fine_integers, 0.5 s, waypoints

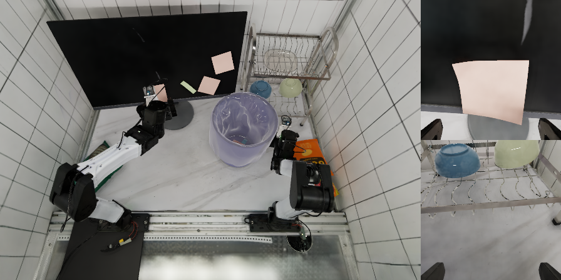R 388 -356 85, 90 -13 -43, -15 -99 -1, 93. L 425 169 246, 94 14 -31, 18 -98 8, 92. Camera -139 -42 955, 48 0 -88, 0 -100 0
38838,-35638,8515,25863,-2097,16448,9280,42488,16888,24565,-24971,-3018,-18215,9216

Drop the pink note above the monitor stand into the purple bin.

38848,-35637,8535,25858,-2101,16457,9280,45970,17213,23787,-24921,-3059,-18259,9280
